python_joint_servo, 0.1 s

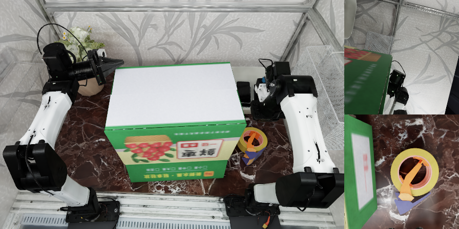R joints -4 77 87 -85 1 -4, 252 -327 248, 25 -4 -97, -2 -100 4, 21. L joints 2 90 82 4 75 -99, 397 155 402, 30 -95 -2, 22 5 97, 0. Camera -143 -19 878, 56 1 -83, -3 -100 -3
right.servo_j([-0.069, 1.349, 1.517, -1.486, 0.024, -0.064])
right.gripper.move(0.021)
left.servo_j([0.033, 1.579, 1.438, 0.072, 1.305, -1.726])
left.gripper.move(0.000)

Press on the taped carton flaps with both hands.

right.servo_j([-0.150, 1.293, 1.731, -1.521, -0.260, -0.212])
right.gripper.move(0.014)
left.servo_j([-0.013, 1.553, 1.713, -0.436, 1.148, -1.267])
